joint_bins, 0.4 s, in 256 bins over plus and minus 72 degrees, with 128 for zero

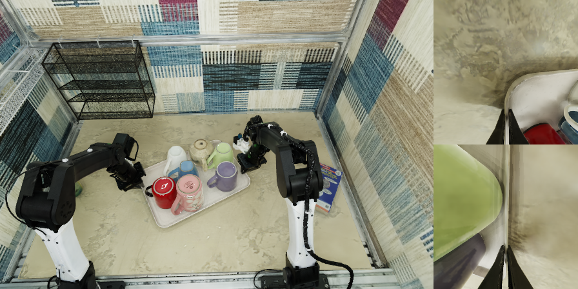R joints 9 123 92 -54 -17 -16, 409 -189 18, 1 30 -95, 44 -86 -27, 6. L joints -11 109 72 -45 11 -39, 358 205 21, 9 -22 -97, 45 -86 23, 7. Camera -152 -79 870, 63 -1 -77, -3 -100 -2

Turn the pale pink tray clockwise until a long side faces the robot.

128 128 128 127 128 128 0 128 128 128 128 129 128 0
